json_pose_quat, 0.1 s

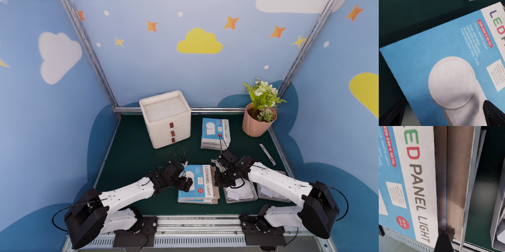R 164 -91 100, 0 38 -93, 1 -93 -38, 0. L 195 78 80, 37 -45 -81, -45 -85 27, 91. Camera -127 59 897, 65 -1 -76, 0 -100 1
{"right": {"position": [0.164, -0.091, 0.100], "rotation": [0.192, -0.981, -0.007, -0.001], "gripper": 0.000}, "left": {"position": [0.195, 0.078, 0.080], "rotation": [0.192, 0.932, -0.194, 0.240], "gripper": 0.091}}

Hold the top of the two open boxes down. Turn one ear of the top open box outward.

{"right": {"position": [0.160, -0.087, 0.074], "rotation": [0.192, -0.981, -0.002, 0.000]}, "left": {"position": [0.191, 0.084, 0.065], "rotation": [0.177, 0.937, -0.193, 0.231], "gripper": 0.093}}
